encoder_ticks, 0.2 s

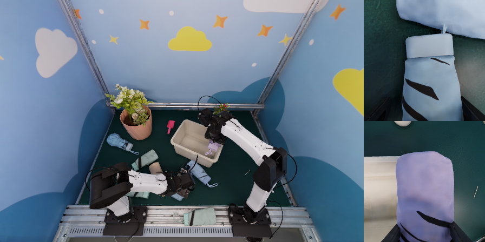R joints 35 102 100 -79 24 61, 331 -158 208, 34 -26 -90, -48 -87 7, 50. L joints -70 90 40 -20 -16 -38, 149 38 16, 39 -20 -90, -48 -87 -1, 88. Camera -140 40 882, 66 -1 -75, 1 -100 1
2452,3210,3182,1147,2323,2741,50,1250,3070,2499,1825,1860,1611,88

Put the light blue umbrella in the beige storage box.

2484,3293,3200,1174,2329,2737,8,1242,3095,2493,1851,1856,1597,72
